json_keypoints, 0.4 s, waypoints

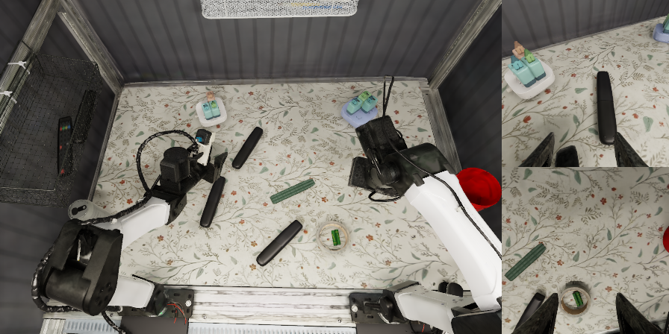R 283 -241 191, 32 -9 -94, -26 -97 0, 55. L 404 157 113, 80 -41 -45, -47 -88 -2, 54. Camera -1 -3 868, 42 7 -90, 2 -100 -6
{"right": {"points": [244.6, -230.4, 304.3, 293.1, -204.9, 191.2, 273.6, -277.2, 191.3]}, "left": {"points": [308.2, 206.6, 166.3, 386.6, 124.9, 112.1, 420.8, 190.0, 113.4]}}

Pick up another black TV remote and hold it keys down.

{"right": {"points": [244.5, -230.3, 304.3, 293.1, -204.5, 191.1, 273.5, -277.4, 191.3]}, "left": {"points": [311.4, 198.0, 162.2, 391.1, 115.4, 111.5, 425.2, 180.3, 112.5]}}
